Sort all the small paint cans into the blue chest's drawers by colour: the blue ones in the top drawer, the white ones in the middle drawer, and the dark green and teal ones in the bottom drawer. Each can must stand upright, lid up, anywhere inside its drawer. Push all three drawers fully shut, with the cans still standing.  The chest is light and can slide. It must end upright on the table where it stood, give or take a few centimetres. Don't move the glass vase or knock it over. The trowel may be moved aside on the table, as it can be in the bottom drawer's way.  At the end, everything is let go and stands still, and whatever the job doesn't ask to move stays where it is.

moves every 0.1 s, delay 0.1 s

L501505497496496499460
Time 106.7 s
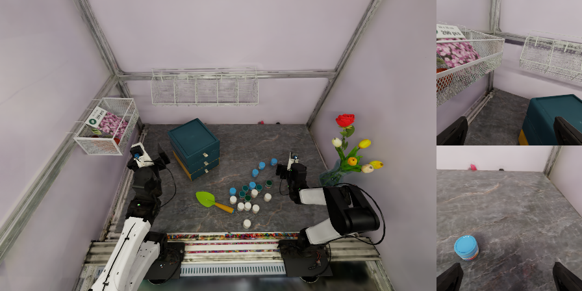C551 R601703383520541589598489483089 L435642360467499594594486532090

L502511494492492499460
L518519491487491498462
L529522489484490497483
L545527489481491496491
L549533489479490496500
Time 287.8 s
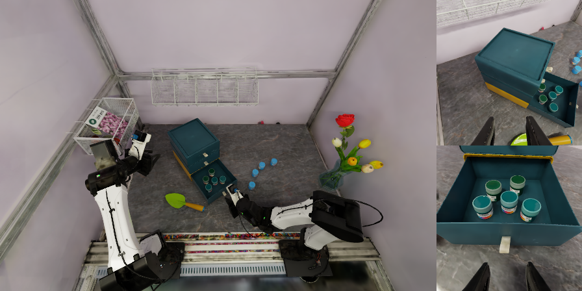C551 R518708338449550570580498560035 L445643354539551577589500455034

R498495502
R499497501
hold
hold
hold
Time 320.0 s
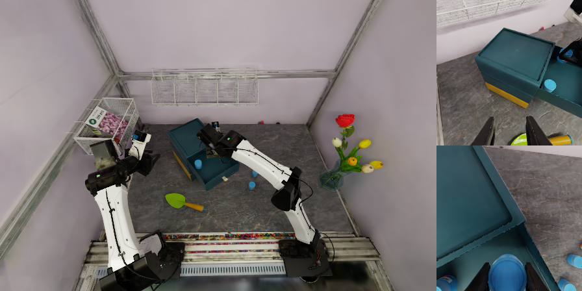C551 R504668379492578562599498514032 L445643354539551577589500455034

R499493506506504500500
R499495504505503500500
R499496503504502500500
R500497502
R501499501
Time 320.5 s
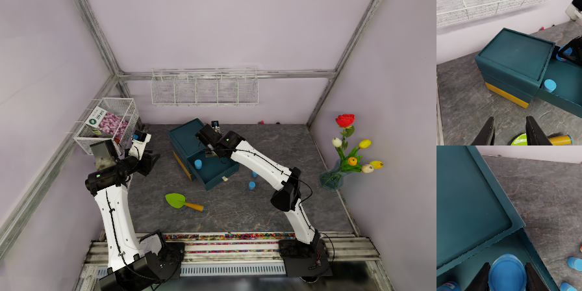C551 R503666381494575566599498511032 L445643354539551577589500455034

hold
hold
hold
hold
hold
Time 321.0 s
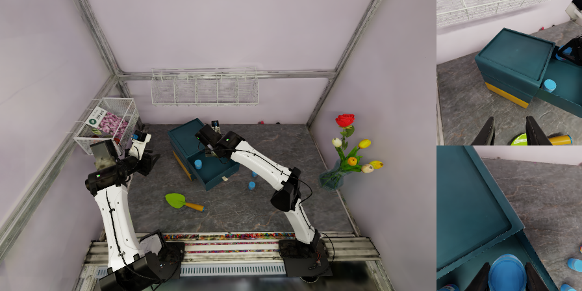C551 R503666381494574567599498511032 L445643354539551577589500455034

hold
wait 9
R497503502501500502500
R494507504502500504500
R494516503502500504500
R495518502503500505500
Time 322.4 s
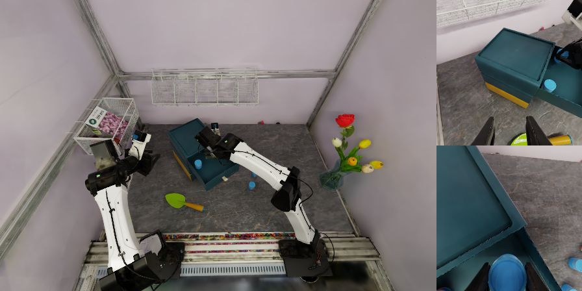C551 R503671381496575566599496511032 L445643354539551577589500455034

R497514501503500505500
R497509500503500504500
R495499502503500505500
R497498500501500503500
R497497500
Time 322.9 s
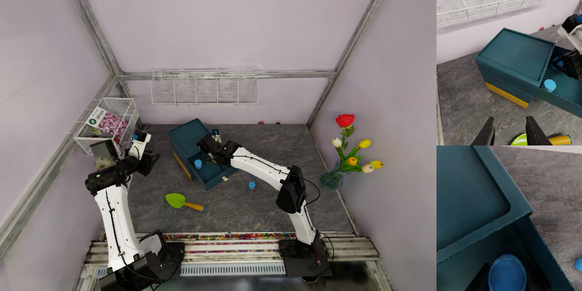C551 R504679380496575566599497510032 L445643354539551577589500455034

R498497499
R498497499
R498497499
R498497499
R498497499
R498497500500500501517
R498497499500499501517
R498497499500499501512
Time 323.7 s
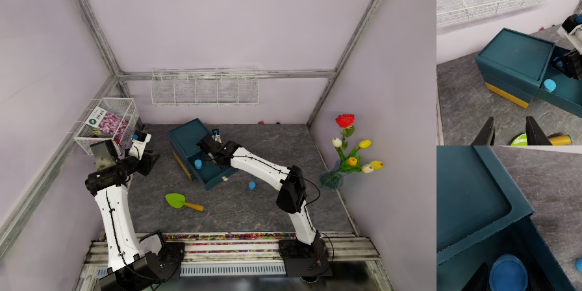C551 R504679380495575566599497510042 L445643354539551577589500455034

R498497500
R499497500
R499497500
R501491496501501501500
R502486492
R504472480
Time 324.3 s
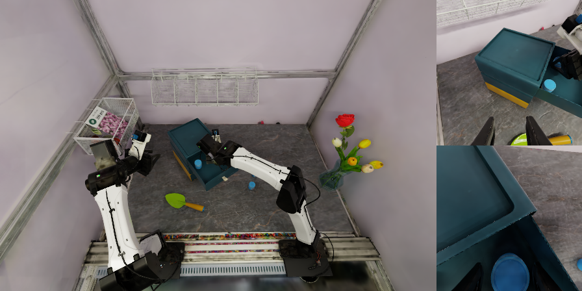C551 R503678380494575566599498511048 L445643354539551577589500455034

R506460471
R511452466501498498506
R518451466501494497506
R533460481503489497500
R543469496505483498500
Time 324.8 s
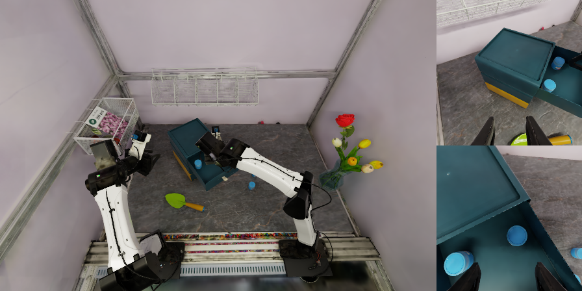C551 R503661369487573567599503517054 L445643354539551577589500455034

R555490512506479498500
R560503528508478500500
R557522537509479500500
R550532539509479501500
R541541538509479501500
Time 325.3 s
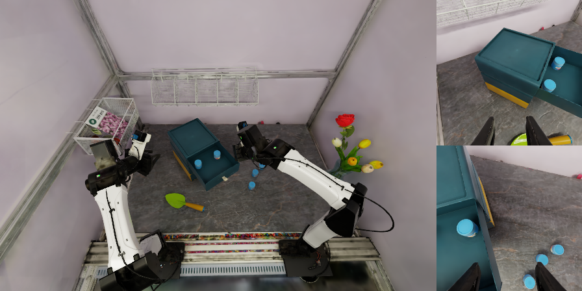C551 R532658373476570567594501533054 L445643354539551577589500455034

R539545537510480502500
R537548534511482502500
R536549532511483503500
R535551529511485503500
R534554528510487503500
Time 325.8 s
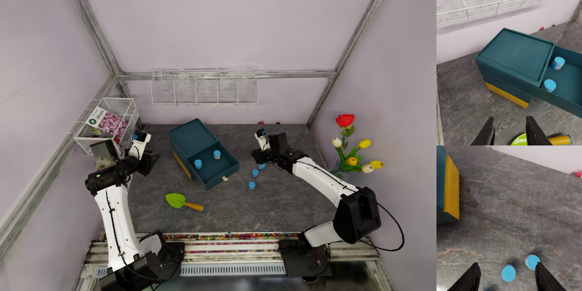C551 R555680385468568566590499544054 L445643354539551577589500455034

R527558522507490501500
R521561515503492500500
R511549506500494500500
R506538501499496501500
R502524500499497501500
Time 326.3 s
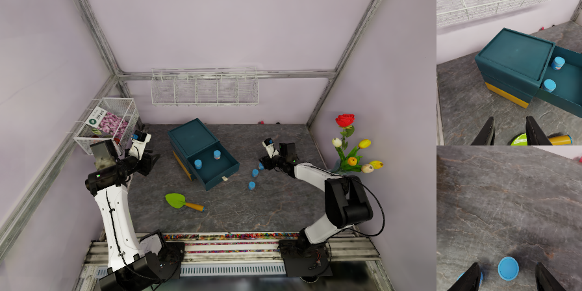C551 R567700390464566566587499549054 L445643354539551577589500455034

R500518499
R501516499
R501517498
R502517497497499500500
R502518497497499500500
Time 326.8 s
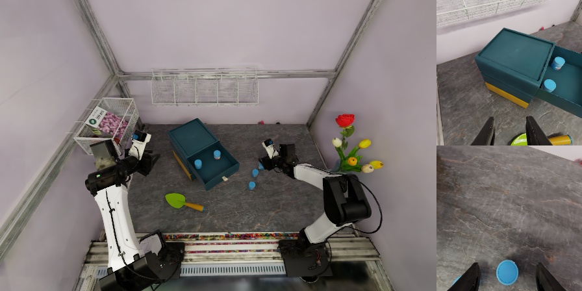C551 R567701391462564567587499550054 L445643354539551577589500455034

R502516496497499500500
R501510497
R500503499
hold
hold
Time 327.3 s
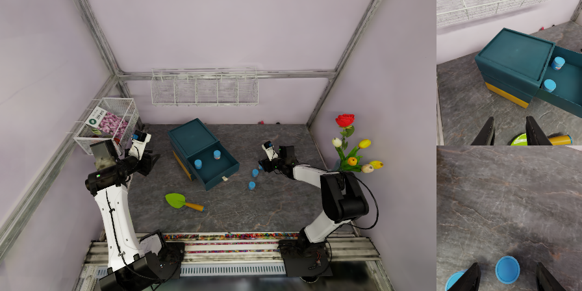C551 R567706390462566564586500551054 L445643354539551577589500455034

hold
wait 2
R500505502501500500500
R499509505503500500500
R499519505
R499525504
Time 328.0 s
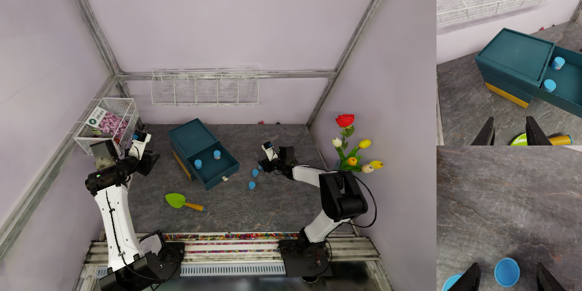C551 R567708390462566565586500551054 L445643354539551577589500455034

R499525502501500500500
R499521501
R499510502501500500500
R499503502
R499498503
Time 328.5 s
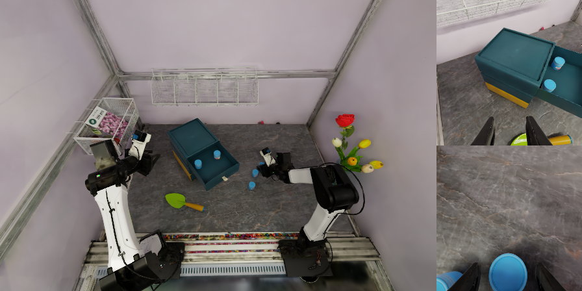C551 R567718389462567563586500551054 L445643354539551577589500455034

R499497503
R499499502
hold
hold
hold
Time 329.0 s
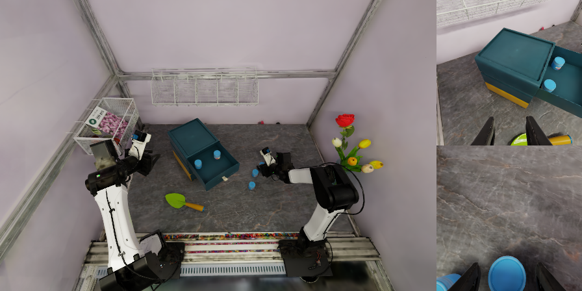C551 R567718390462566564586500551054 L445643354539551577589500455034

R499499500500500500473
R499499500500500500473
R499499500500500500484
R500499501500500500495
R500499501500500500495
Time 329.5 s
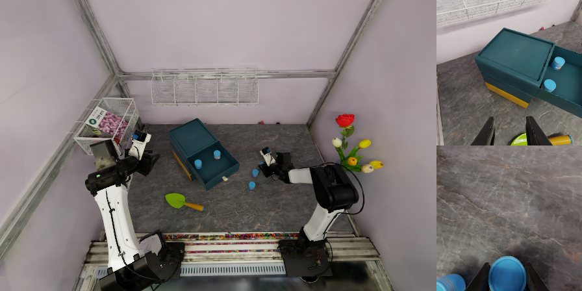C551 R567718390462566564586500551032 L445643354539551577589500455034

R500499501500500500495
R500493500499500500505
R500487500
R500469500499502500500
R499450499
R490431498500503500500
R481424495499504499500
R468429489497504499500
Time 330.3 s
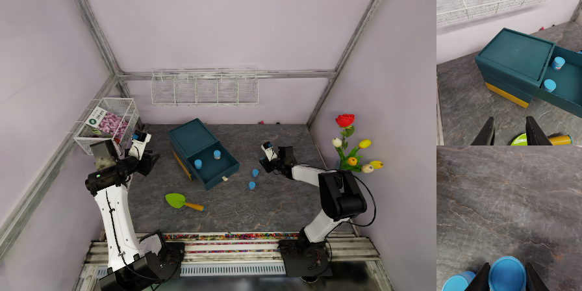C551 R565704391462566565586500551032 L445643354539551577589500455034

R464438484495504498500
R463445481494505498500
R463445481494505497500
R462443479494505497500
R462441478494505496500
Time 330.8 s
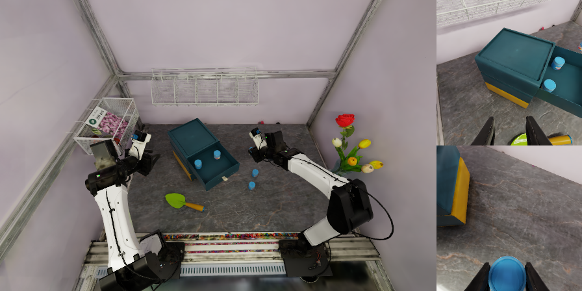C551 R545678387460567563585500553032 L445643354539551577589500455034

R459447478494505496500
R456458478493504495500
R448479479494503495500
R441490480496503496500
R438507484499502498500
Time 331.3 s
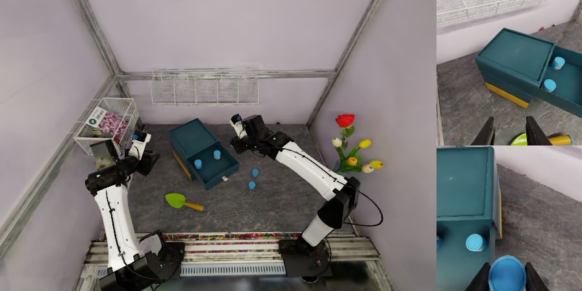C551 R520655380458567561582501557032 L445643354539551577589500455034

R437516489502502501500
R448522493503502501500
R455517498505503503500
R469507501505503503500
R478499503505503504500
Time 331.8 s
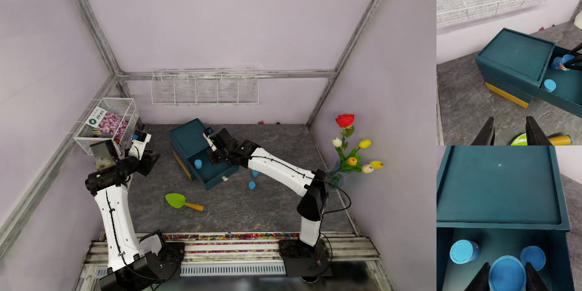C551 R496667372457571556579499561032 L445643354539551577589500455034

R489491505505503504500
R495488507505503504500
R497488507504503503500
R498489506504503503500
R499490505504503502500
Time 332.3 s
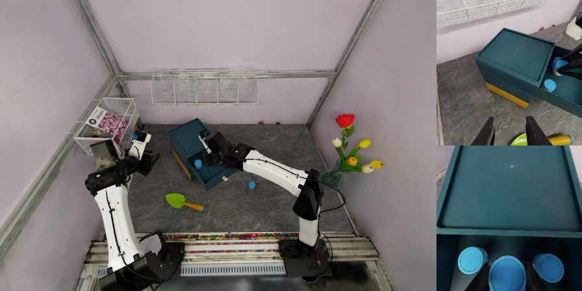C551 R492668371456569557579499561032 L445643354539551577589500455034

R499490505503503502500
R499491504503503502500
R499493503502502502500
R499497501
hold
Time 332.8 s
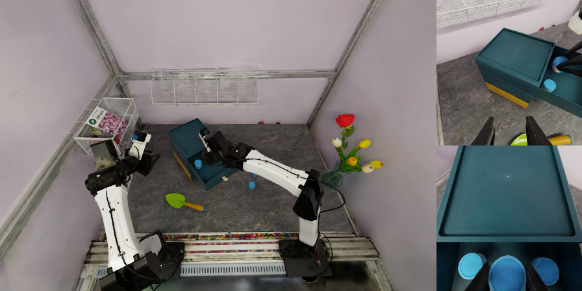C551 R492666373456567561581499559032 L445643354539551577589500455034

hold
hold
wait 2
R498504501501500501500
R496509503502500503500
R497521502
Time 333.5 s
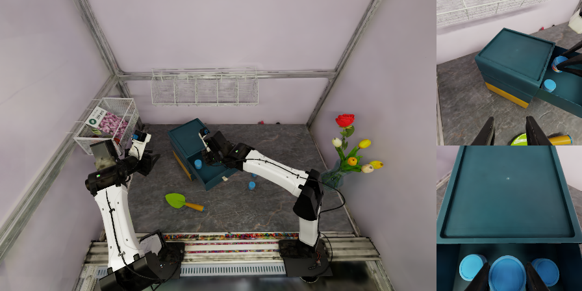C551 R491665373456565561581499559032 L445643354539551577589500455034

R500533499
R502532497500500500500
R503524497500500500500
R502510498
R502503498500500501500
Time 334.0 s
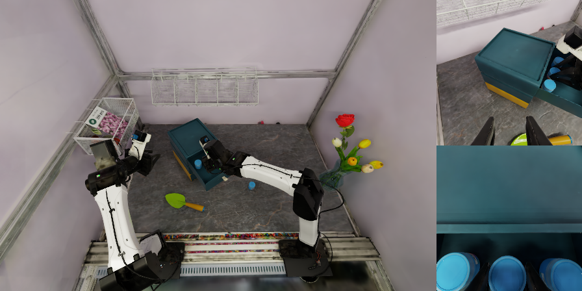C551 R492678373457567561581499559032 L445643354539551577589500455034

R503501498
R504501497
R504501497
R504501497
R503501497
R503501497
R504501497499499499517
R503501497499499499517
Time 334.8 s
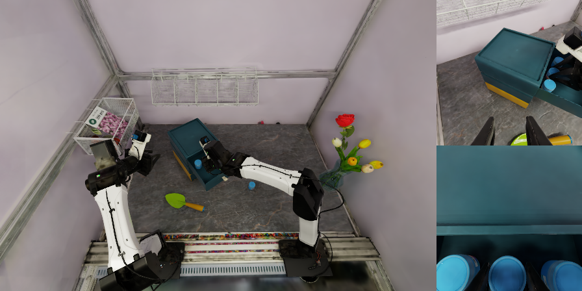C551 R491678373456566561581499558035 L445643354539551577589500455034

R503500498500499499511
R501498498
R501497499
R500498499
R503494496
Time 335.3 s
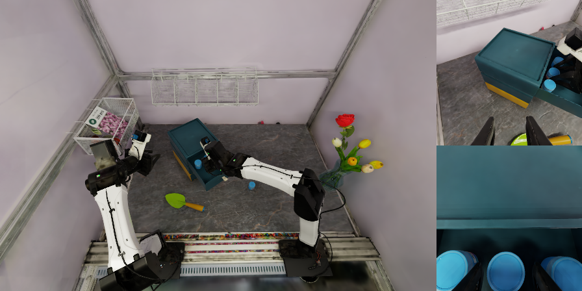C551 R492679372457566561581499558048 L445643354539551577589500455034

R506489492500500499500
R511478485
R515469479
R518472479498500498500
R520479483497500496500
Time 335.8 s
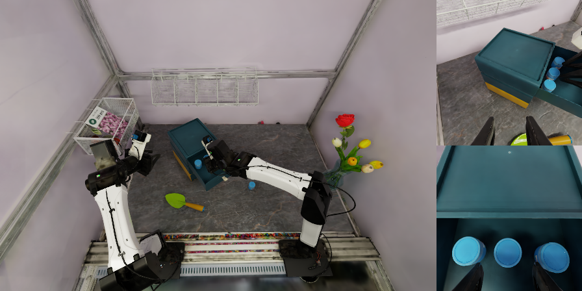C551 R495671368455566561580500560048 L445643354539551577589500455034

R530482491494500494506
R539479495492499492506
R556478501488497490500
R572480506485497489500
R576496515485496488500
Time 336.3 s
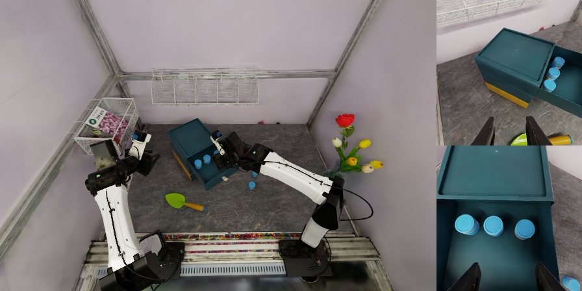C551 R509661365459573555580499560053 L445643354539551577589500455034

R573513519485495488500
R562535521487493490500
R553547522490492492500
R544562517493490494500
R537567515496490496500
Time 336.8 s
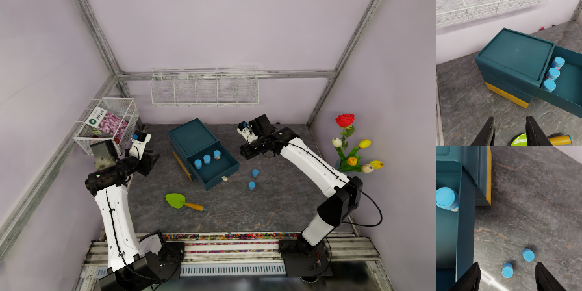C551 R539668376470585544581498559053 L445643354539551577589500455034

R530567513499490499500
R527564514502491500500
R520557512503493501500
R515551510502495501500
R507538508501497501500
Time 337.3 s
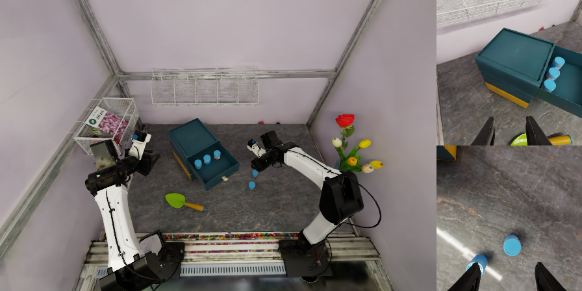C551 R555697376474590534577498564053 L445643354539551577589500455034

R503532504499498501500
R500524503
R499518502497499501500
R499513503
R500512503
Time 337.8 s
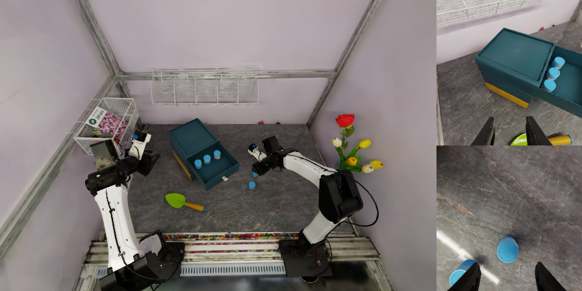C551 R557704376473590535576498565053 L445643354539551577589500455034

R500513502497500500500
R500513502497500500500
R500510501
R500505501
hold
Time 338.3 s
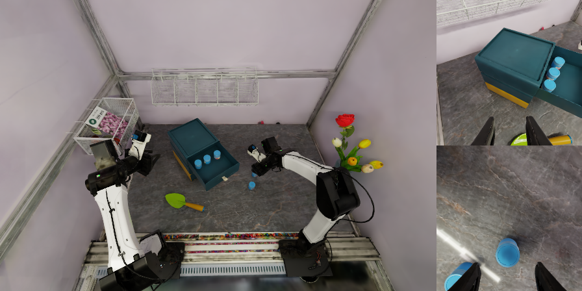C551 R557707376473591533576499565053 L445643354539551577589500455034

hold
hold
hold
R498505504502500501500
R497511507503500501500
R497521505503500501500
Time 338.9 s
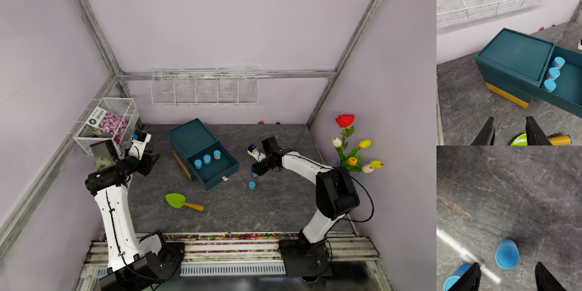C551 R556707377472590534576499565053 L445643354539551577589500455034

R499531501
R500532497499500500500
R500527497
R500516497499500500500
R501508497
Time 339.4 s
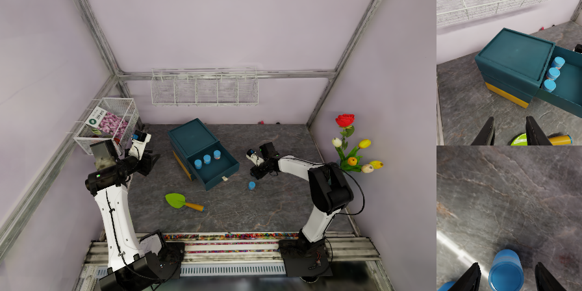C551 R556718377472590533576499565053 L445643354539551577589500455034

R501503498
R501503497
R501503496
R501503496
R501504496
R501503496
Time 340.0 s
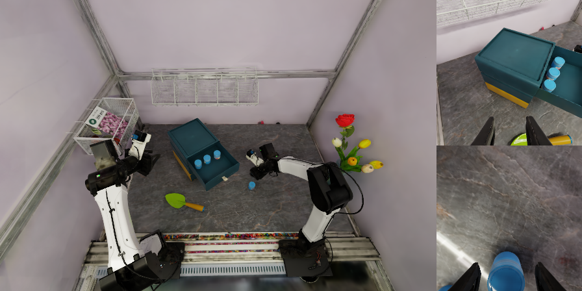C551 R556718377472590533576499566053 L445643354539551577589500455034

R501502497499500500473
R500501499500500500473
R500500500500500500484
R500500500500500500494
R500500500500500500494
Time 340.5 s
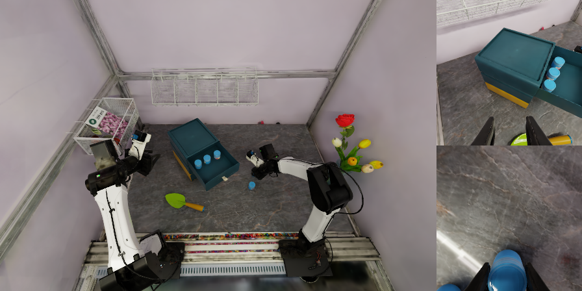C551 R556719377472590533576500566033 L445643354539551577589500455034

R500500500500500500494
R501492500500500500504
R501484500
R499461499499502500500
R497439500499504500500
R490416498499506499500
R486406492498508498500
R479409484497508497500
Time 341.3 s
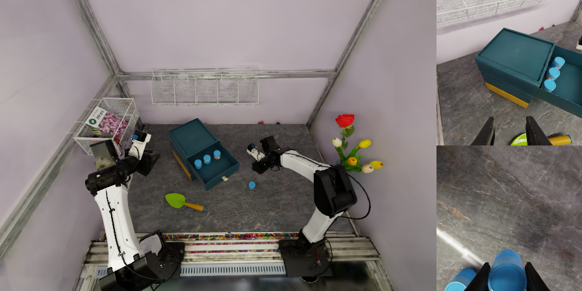C551 R554703379472590533577501563033 L445643354539551577589500455034

R477416479495509496500
R473422477495509496500
R469425479497509496500
R461440479497508496500
R455453478497507495500
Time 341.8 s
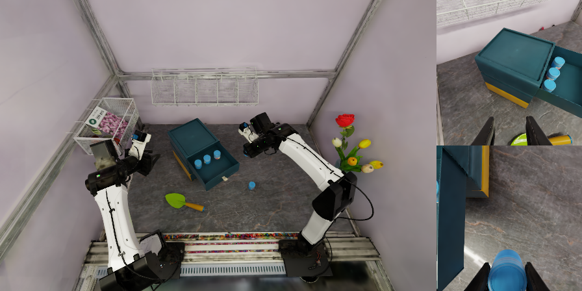C551 R537666376470588538580501560033 L445643354539551577589500455034

R450477479496506495500
R448495481497505496500
R454518483497505495500
R457529487498504496500
R471526492499504496500
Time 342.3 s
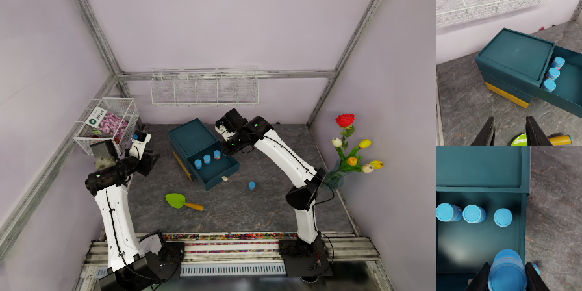C551 R511662368472590534579502561033 L445643354539551577589500455034

R481519496500503497500
R491507501502503498500
R497500504503503499500
R499498505504503499500
R499496504504502500500
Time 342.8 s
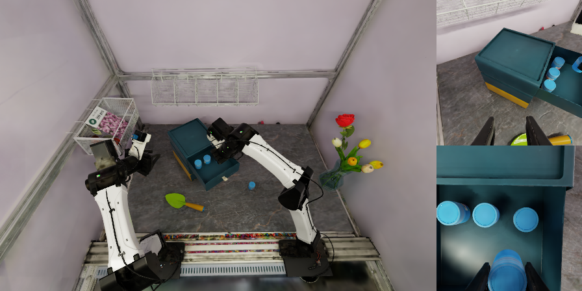C551 R506668366474591532579501561033 L445643354539551577589500455034

R499496504504502500500
R499497503503502500500
R499497502503502500500
R499497501
R500498501
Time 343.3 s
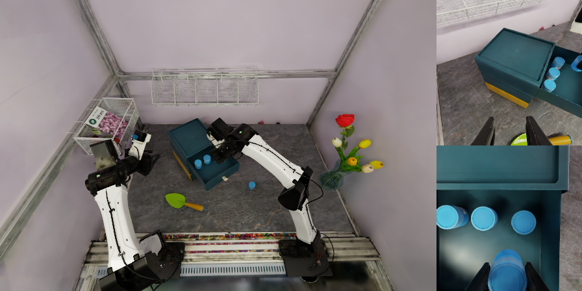C551 R506667367475591534580500559033 L445643354539551577589500455034

R501498500
hold
R501498499
R501497499
R501497500
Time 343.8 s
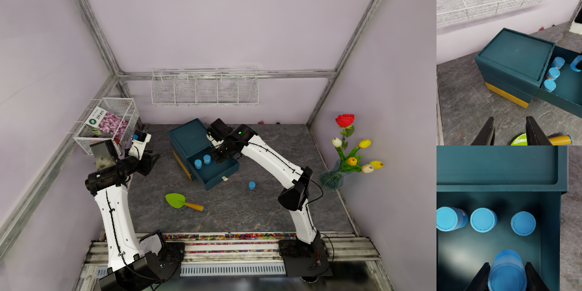C551 R506668367476590535581499559033 L445643354539551577589500455034

R501496499
R501496499
R501497500
R501497500
R500497499
R501497499
R501497499
R501497500
R500498500
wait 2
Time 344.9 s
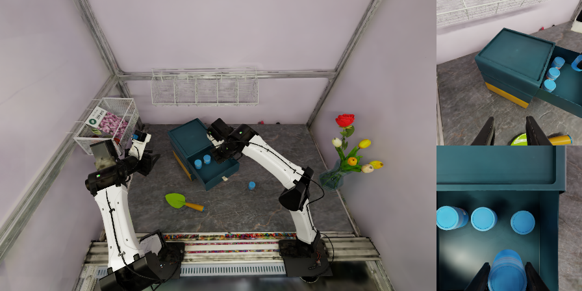C551 R506667367475590535581499559033 L445643354539551577589500455034

R496505503501500501500
R492509506503500503500
R494520505502499503500
R495527504502500502500
R497525502501500502500
R498521501501499502500
